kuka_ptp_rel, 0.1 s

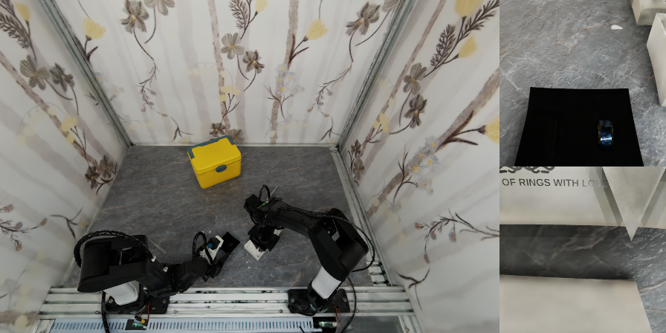R joints 40 95 55 -53 -12 78, 175 -112 28, -17 12 -98, -63 -78 1, 17. L joints -72 97 8 57 -30 -16, 167 36 20, 68 -57 -46, -64 -77 0, 59. Camera -130 -58 888, 64 -1 -77, -1 -100 1

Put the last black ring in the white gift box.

R: PTP_REL {A1 0.04, A2 -0.84, A3 1.44, A4 -3.49, A5 0.02, A6 0.05}
R: GRIP(16.1)
L: PTP_REL {A1 0.08, A2 0.32, A3 -0.17, A4 0.65, A5 -0.03, A6 0.23}
L: GRIP(52.5)
